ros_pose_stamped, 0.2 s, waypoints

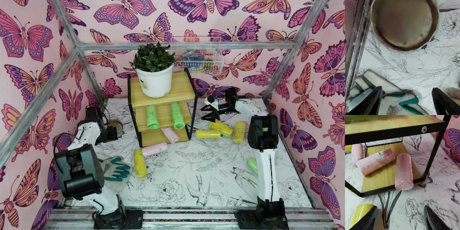R 518 -102 108, 7 91 -41, 100 -8 -2, 65. L 349 415 107, 34 10 -93, 30 -95 0, 69. Camera -129 66 867, 64 1 -77, 0 -100 -1
right_pose: {position: {x: 0.5177, y: -0.1020, z: 0.1083}, orientation: {x: -0.621, y: -0.567, z: -0.393, w: 0.372}}
right_gripper: {position: 0.0653}
left_pose: {position: {x: 0.3489, y: 0.4153, z: 0.1073}, orientation: {x: -0.972, y: -0.150, z: -0.178, w: 0.026}}
left_gripper: {position: 0.0694}

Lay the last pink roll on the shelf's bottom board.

finished: true
